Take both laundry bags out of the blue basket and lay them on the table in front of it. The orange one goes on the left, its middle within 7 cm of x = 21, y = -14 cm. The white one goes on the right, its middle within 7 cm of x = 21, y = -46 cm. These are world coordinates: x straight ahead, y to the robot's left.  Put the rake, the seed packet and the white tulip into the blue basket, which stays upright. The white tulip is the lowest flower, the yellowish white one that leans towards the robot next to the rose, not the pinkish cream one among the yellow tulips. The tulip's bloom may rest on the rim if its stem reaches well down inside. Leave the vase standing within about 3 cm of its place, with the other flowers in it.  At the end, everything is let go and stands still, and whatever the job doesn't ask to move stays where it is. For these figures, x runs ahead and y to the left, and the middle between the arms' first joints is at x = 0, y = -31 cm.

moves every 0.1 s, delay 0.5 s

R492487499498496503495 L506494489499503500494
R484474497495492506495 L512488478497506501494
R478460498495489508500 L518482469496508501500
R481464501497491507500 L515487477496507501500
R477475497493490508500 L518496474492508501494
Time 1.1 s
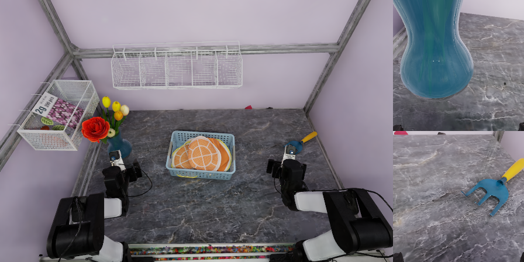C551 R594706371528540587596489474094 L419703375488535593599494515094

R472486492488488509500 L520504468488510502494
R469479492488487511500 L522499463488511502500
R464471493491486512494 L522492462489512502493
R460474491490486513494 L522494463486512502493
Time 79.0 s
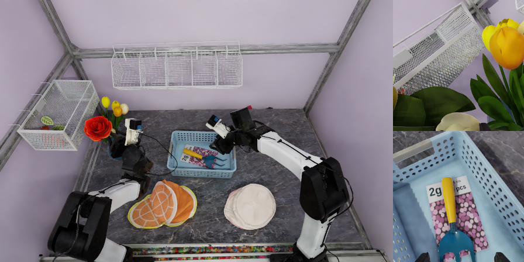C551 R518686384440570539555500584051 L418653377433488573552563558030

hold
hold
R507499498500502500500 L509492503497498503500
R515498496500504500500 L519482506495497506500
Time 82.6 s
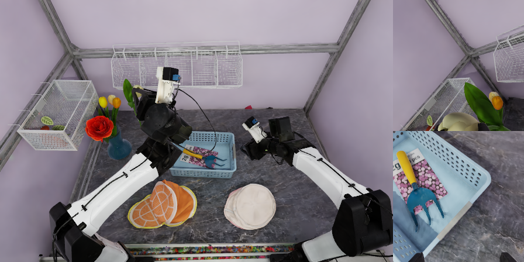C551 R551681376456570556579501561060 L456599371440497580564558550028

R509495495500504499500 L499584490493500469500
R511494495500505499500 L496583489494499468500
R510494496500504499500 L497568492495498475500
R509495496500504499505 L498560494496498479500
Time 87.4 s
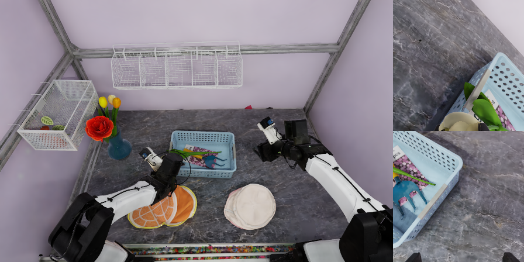C551 R563678372463570561586500551064 L462695373484548586572446543027

L498503498
L498503498
L498503498
L498502498
L499502499
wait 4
L500500500500500501514
L500500500500500501510
L502497501501500499505
L505490505504500495500
L506489505505500494500
L506489505505500494500
L506490505504500494509
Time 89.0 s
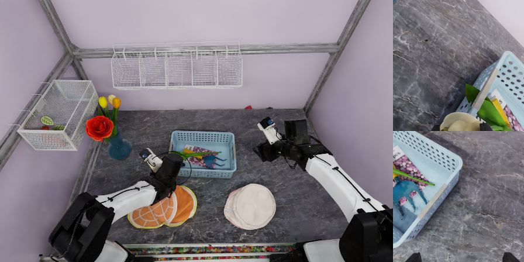C551 R563678372463570561586500551064 L461698372482550585575451545035

L505491504504500495509
L504492503503500496506
L504493503502500496500
L503495502501500497500
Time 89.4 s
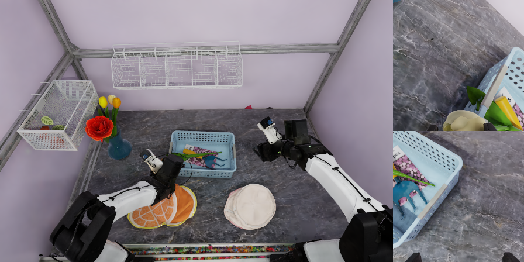C551 R563678372463570561586500551064 L460699371481551584576453545038

L502497501
L503495498
L503493495
L503485483500500500506
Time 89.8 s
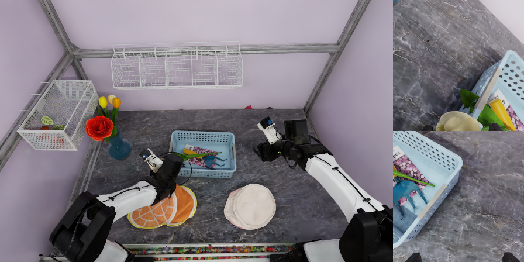C551 R563678372463570561586500551064 L461697372482549585574450544046

L504479472499500501506
L503467468499500503505
L498459470498498504500
L494454474497496506500
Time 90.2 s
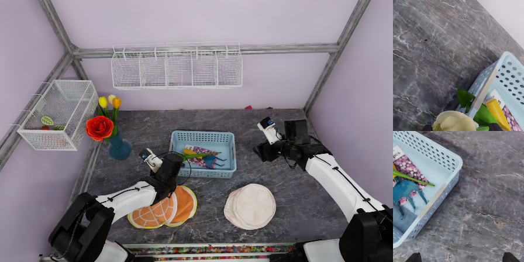C551 R563678372463570561586500551064 L461696372483549586573448544046

L492455474496496507500
L489476479495496508500
L486497485494496509500
L485512490494496510500
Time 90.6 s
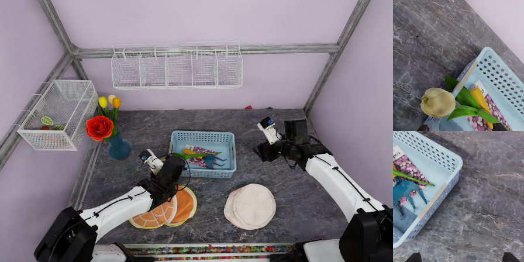C551 R563678372463570561586500551064 L466686366488546588572443540053

L489513494495497509500
L492509496496498507500
L494508497497498506500
L496506499498498505500
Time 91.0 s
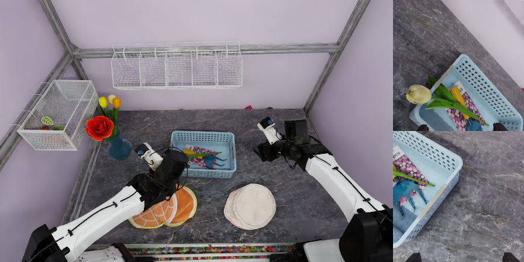C551 R563678372463570561586500551064 L468669361489545589570440539053

L498504500499499503500
hold
hold
hold
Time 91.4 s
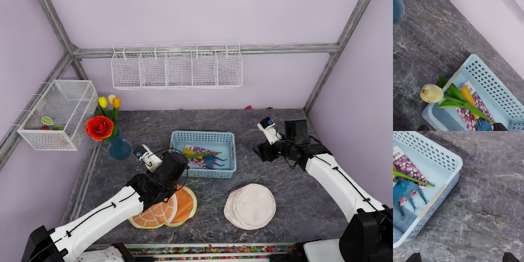C551 R563678372463570561586500551064 L465671359486548587572445542053

hold
hold
hold
hold
